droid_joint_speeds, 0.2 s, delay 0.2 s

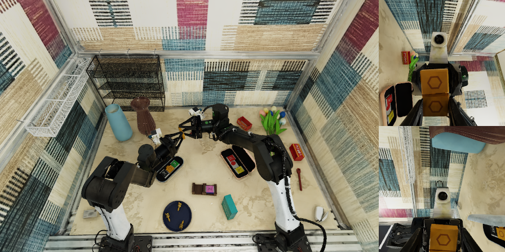R joints 27 130 94 25 -67 76, 433 84 190, -7 99 -7, 5 -7 -100, 50. L joints -18 102 33 76 28 -94, 395 91 186, 69 -72 8, -4 8 100, 31. Camera -108 54 875, 63 0 -77, -1 -100 -1

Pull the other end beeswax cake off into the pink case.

[-0.01, 0.00, 0.00, 0.00, 0.00, 0.00, 0.46, 0.00, 0.00, 0.00, 0.00, 0.00, 0.00, 1.00]
